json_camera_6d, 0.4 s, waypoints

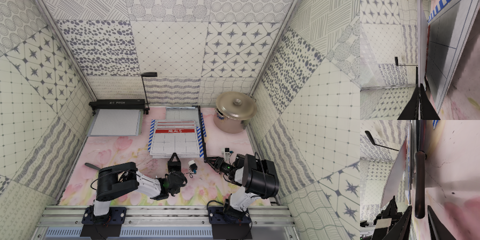R 167 237 896, -79 -26 55, 30 62 73, 32. L -28 193 834, -1 -71 70, 1 70 71, 3. Camera 888, 1 -64 -77
{"right": {"position": [0.167, 0.237, 0.896], "rotation": [0.528, -0.744, 0.410, 0.300, 0.615, 0.729], "gripper": 0.032}, "left": {"position": [-0.028, 0.193, 0.834], "rotation": [1.000, -0.009, 0.000, 0.006, 0.702, 0.712], "gripper": 0.003}}

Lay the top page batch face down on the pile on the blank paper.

{"right": {"position": [0.166, 0.237, 0.896], "rotation": [0.523, -0.746, 0.412, 0.299, 0.613, 0.731], "gripper": 0.031}, "left": {"position": [-0.028, 0.174, 0.817], "rotation": [1.000, -0.006, 0.001, 0.003, 0.677, 0.736], "gripper": 0.000}}
